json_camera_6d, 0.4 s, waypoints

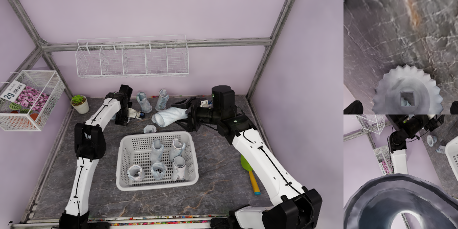R 16 -5 678, -88 -8 47, 15 89 44, 58. L -273 11 1069, -16 32 93, -13 93 -34, 88. Camera 876, -1 -64 -77
{"right": {"position": [0.016, -0.005, 0.678], "rotation": [0.447, -0.457, 0.769, 0.152, 0.886, 0.439], "gripper": 0.058}, "left": {"position": [-0.273, 0.011, 1.069], "rotation": [0.980, 0.171, 0.104, -0.126, 0.932, -0.340], "gripper": 0.088}}

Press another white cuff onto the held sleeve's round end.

{"right": {"position": [0.016, -0.005, 0.678], "rotation": [0.449, -0.457, 0.768, 0.151, 0.886, 0.439], "gripper": 0.017}, "left": {"position": [-0.272, 0.020, 1.080], "rotation": [0.981, 0.169, 0.097, -0.126, 0.930, -0.344], "gripper": 0.089}}
